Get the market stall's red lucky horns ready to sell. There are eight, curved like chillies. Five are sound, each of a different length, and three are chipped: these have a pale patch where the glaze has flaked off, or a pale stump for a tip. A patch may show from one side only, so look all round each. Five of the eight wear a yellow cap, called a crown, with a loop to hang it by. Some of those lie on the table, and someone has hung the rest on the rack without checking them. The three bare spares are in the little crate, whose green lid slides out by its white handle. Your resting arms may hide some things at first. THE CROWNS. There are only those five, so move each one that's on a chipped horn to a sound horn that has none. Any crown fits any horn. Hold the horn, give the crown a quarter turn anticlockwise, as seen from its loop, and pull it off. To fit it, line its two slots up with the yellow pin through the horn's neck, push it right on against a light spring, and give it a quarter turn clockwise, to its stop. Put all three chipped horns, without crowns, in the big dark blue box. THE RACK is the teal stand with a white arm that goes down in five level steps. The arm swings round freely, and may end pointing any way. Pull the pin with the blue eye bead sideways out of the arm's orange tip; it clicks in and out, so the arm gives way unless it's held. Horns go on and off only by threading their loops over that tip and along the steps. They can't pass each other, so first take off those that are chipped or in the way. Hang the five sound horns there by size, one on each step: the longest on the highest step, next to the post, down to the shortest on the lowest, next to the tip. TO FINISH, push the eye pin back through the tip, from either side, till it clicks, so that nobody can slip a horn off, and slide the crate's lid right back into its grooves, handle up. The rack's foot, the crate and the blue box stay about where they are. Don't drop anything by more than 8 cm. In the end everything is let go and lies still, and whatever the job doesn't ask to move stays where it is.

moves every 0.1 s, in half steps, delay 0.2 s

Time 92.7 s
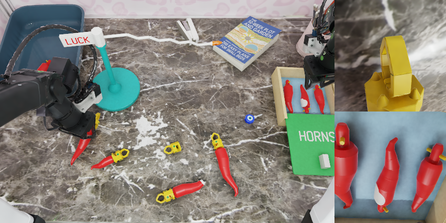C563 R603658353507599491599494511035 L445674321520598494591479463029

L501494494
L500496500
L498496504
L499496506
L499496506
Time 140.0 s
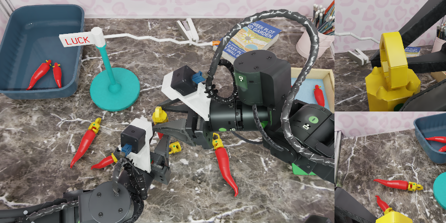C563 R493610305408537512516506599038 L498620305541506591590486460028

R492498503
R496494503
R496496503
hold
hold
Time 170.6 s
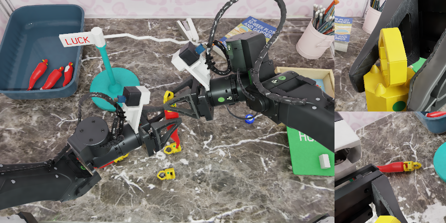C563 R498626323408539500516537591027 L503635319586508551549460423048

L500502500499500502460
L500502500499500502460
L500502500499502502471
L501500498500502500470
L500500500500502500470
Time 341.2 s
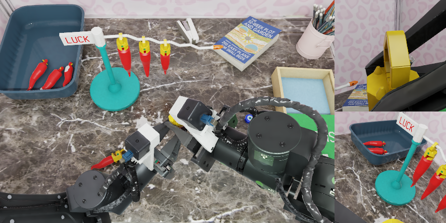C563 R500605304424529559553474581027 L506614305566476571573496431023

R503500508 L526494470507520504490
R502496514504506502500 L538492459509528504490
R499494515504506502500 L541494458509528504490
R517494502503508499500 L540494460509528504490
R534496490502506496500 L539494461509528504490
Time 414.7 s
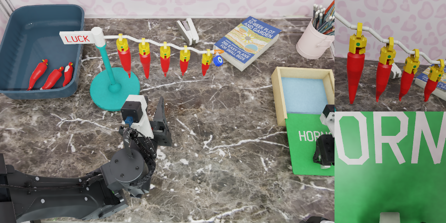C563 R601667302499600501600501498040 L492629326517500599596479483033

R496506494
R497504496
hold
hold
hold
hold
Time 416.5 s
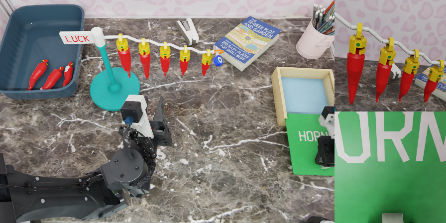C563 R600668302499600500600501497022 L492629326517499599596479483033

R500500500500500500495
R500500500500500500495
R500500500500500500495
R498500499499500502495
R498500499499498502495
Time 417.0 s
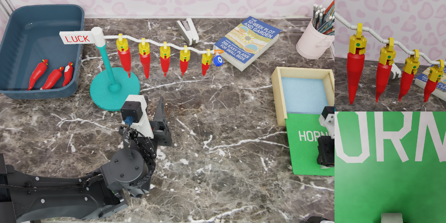C563 R600668302499600500600501497014 L492629326517499599596479483033

R498500499499498502495
R500500500500498500509
hold
R496496498499502502500
R494490499497506501500
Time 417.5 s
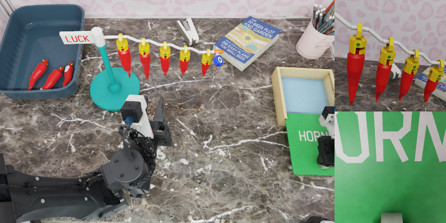C563 R600668302499600500600501497014 L492629326517499599596479483033

R493486501499506502500
R493482505500506500500
R496482504
R497484505
R499484506
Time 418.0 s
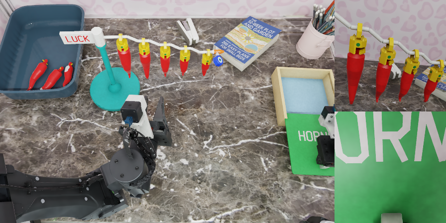C563 R600668302499600499600501495014 L492629326517499599596479483033

R501486507
R501486507
R501486507
R500486509
R500490509
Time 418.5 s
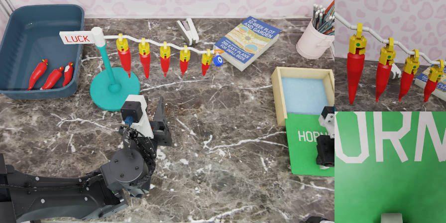C563 R599668301499600498600501495014 L492629326517499599596479483033

R501492507
R503494508
R501496507
R501496507
R502498505
R502498505
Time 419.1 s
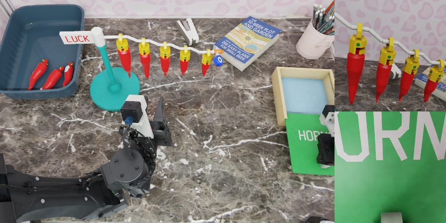C563 R599666302499600498600501494014 L492629326517499599596479483033

R502498505
R502500505
R501500503
hold
hold
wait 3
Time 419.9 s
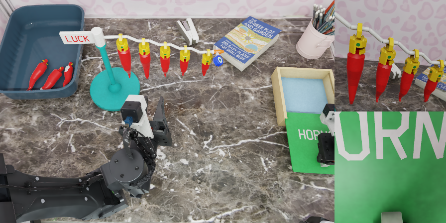C563 R599666302499600500600500494014 L492629326517499599596479483033

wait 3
R502502510
R503502521497502501500
R504500542
R503502557
R501504565
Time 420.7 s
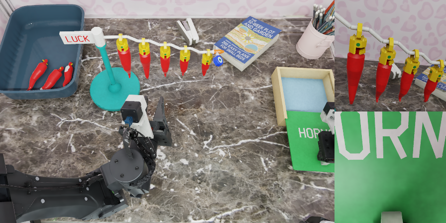C563 R600666304500600501600500494014 L492629326517499599596479483033

R502506568
R503506571
R503506571
R502506572
R503506571
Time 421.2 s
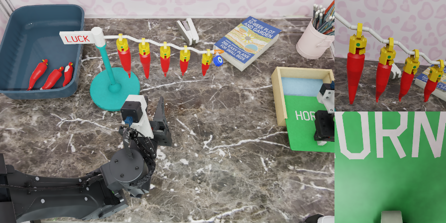C563 R601665318499600501600501495014 L492629326517499599596479483033

R501506561496504500500
R502506550496502500500
R500508540494502499500
R500508536494502499500
R501508538494502499500
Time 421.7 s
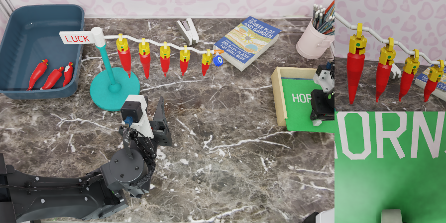C563 R602665332499600502600501495014 L492629326517499599596479483033

R500508536494502499500
R501508538
R502508537496502498500
R500508522
R501508521
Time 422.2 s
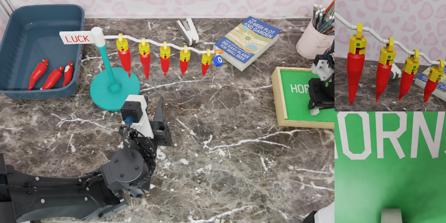C563 R602665340499600500600501495014 L492629326517499599596479483033

R502508519503500499522
R502508519503500499522
R498512513500500500511
R496516500
R495518497
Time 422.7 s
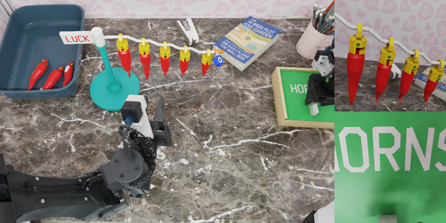C563 R603664343500600502600500494036 L492629326517499599596479483033

R497514496
R495486482493502501500
R493458470493502501500
R492422458493500501500
R492392449
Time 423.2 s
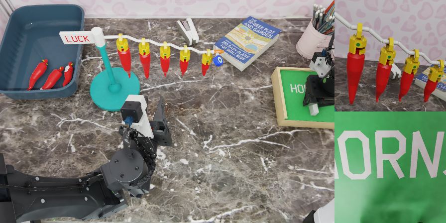C563 R602665342499600500600501494036 L492629326517499599596479483033

R493366450500500500500
R494360453504500497500
R499388462505500498500
R500418469504500497500
R503454472
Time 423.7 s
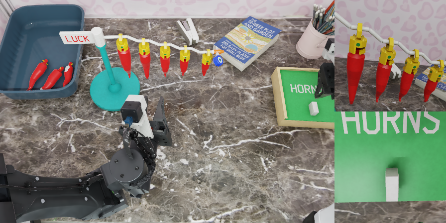C563 R601646339500600502600500494036 L492629326517499599596479483033

R500472478
R502482479
R503482481
R505482485
R504482487
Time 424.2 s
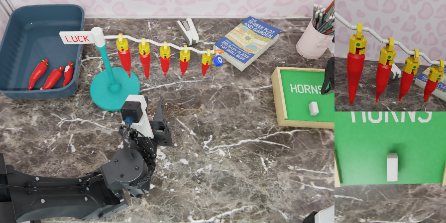C563 R601641337500600502600500494036 L492629326517499599596479483033

R504482488
R504486491
R504492496
R504500497
hold
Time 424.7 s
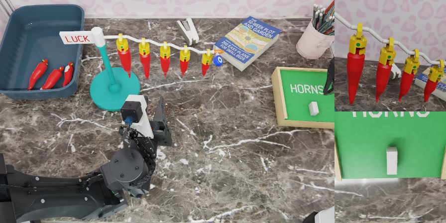C563 R601638336500600503600500494036 L492629326517499599596479483033

hold
hold
hold
hold
hold
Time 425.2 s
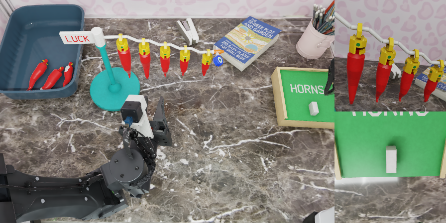C563 R601638336500600503600500494036 L492629326517499599596479483033

hold
hold
hold
hold
hold
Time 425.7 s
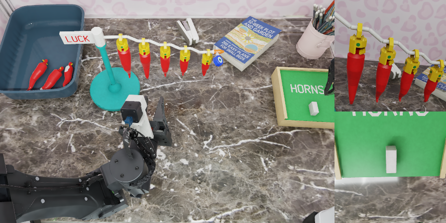C563 R601638336500600503600500494036 L492629326517499599596479483033

hold
hold
hold
hold
hold
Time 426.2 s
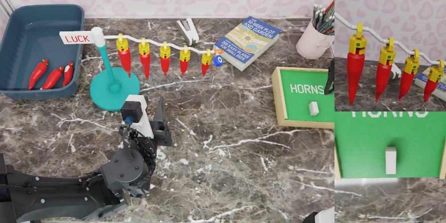C563 R601638336500600503600500494036 L492629326517499599596479483033

done
